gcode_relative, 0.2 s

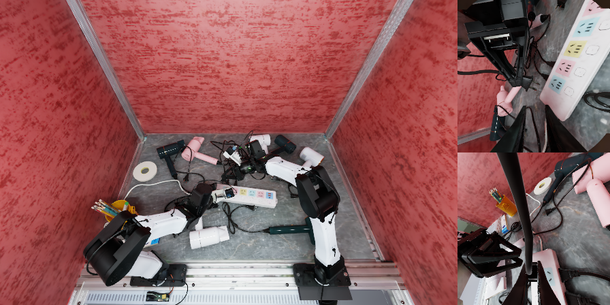R 377 60 121, -9 88 -46, 80 -21 -56, 13. L 324 100 102, 79 -34 -51, -61 -31 -73, 31. Camera -90 44 877, 62 0 -78, 0 -100 0

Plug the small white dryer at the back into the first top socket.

T1 G91 G1 X-9.5 Y-2.3 Z-3.4 A-2.1 B-6.9 C1.9 S0.0
T2 G91 G1 X-2.3 Y2.6 Z-3.4 A5.6 B-1.4 C-5.2 S30.6
